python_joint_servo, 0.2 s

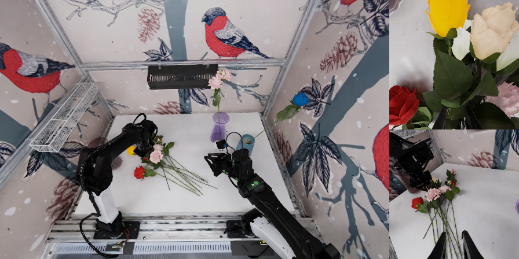R joints 25 45 33 -8 -19 8, 251 -124 229, 65 68 -33, 63 -73 -26, 23. L joints -17 109 84 -61 -11 -77, 364 221 82, 13 18 -98, 86 -51 2, 23. Camera -120 -74 871, 64 1 -77, -1 -100 -2
right.servo_j([0.432, 0.785, 0.575, -0.140, -0.338, 0.148])
right.gripper.move(0.023)
left.servo_j([-0.302, 1.898, 1.471, -1.059, -0.195, -1.337])
left.gripper.move(0.023)

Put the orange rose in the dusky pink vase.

right.gripper.move(0.024)
left.servo_j([-0.294, 1.934, 1.400, -0.965, -0.186, -1.318])
left.gripper.move(0.022)
